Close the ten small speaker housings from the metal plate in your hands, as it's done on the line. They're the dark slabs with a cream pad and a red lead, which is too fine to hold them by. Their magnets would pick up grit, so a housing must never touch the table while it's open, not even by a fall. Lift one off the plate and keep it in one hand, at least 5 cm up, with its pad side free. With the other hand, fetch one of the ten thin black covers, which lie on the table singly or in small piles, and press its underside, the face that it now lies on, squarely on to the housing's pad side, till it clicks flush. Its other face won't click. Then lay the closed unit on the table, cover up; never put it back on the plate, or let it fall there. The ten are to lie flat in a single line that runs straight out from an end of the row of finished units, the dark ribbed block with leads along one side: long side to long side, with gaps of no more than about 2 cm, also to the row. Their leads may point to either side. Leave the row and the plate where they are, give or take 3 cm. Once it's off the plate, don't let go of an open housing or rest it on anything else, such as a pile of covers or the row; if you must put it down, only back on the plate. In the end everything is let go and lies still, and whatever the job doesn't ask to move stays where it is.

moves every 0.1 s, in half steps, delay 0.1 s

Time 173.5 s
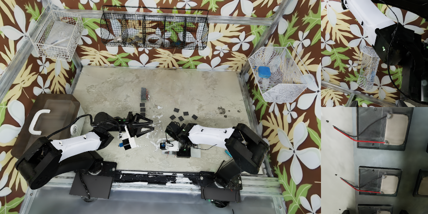C558 R535731319502600501503499600045 L499662328598483491514595474035

R498506500
R498506500
R498506500
R498506500
R498506500
R498508500
R498510500
R498510500
R498510500
R498510500
R498510500
R498510500
R498510500
R498510500
R498510500
R498510500
R498510500
R498510500
R498510500
R498510500
R498510500500500500486 L500500500500500500530
R498510500500500500486 L500500500500500500530
R498510496498500500492 L500500500500500500516
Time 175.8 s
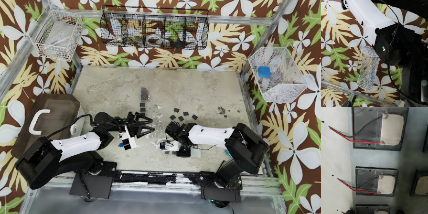C558 R535731319503600501504499600036 L499662328598483491514595474056

R500510498
R500510498
R500510498
R500510498500500500494
R500510498500500500494
R500510498
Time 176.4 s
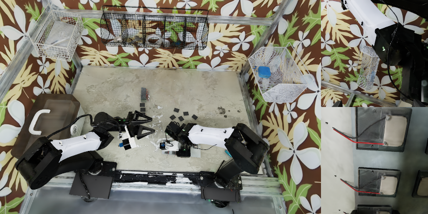C558 R535731319503600501504499600029 L499662328598483491514595474064

R500510498
R500510498
R500510498
R494496502504500506487
R488482509509500512487
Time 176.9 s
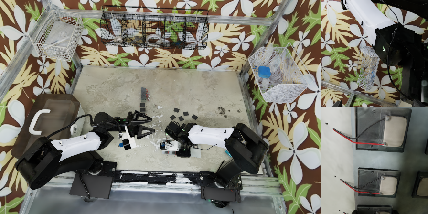C558 R535731319502600501504499600028 L499662328598483491514595474064

R469440520513504523488
R451396530516508535488
R432358537509522558488
R426340538500536572490
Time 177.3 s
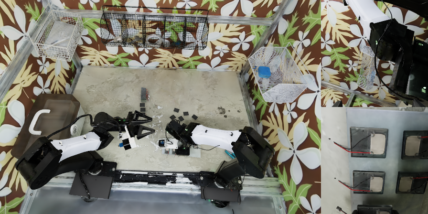C558 R530724322491599507506493600028 L499662328598483491514595474064

R437346527490540583490
R445352519484538589490
R448346511483530597490
R446334511487524605490
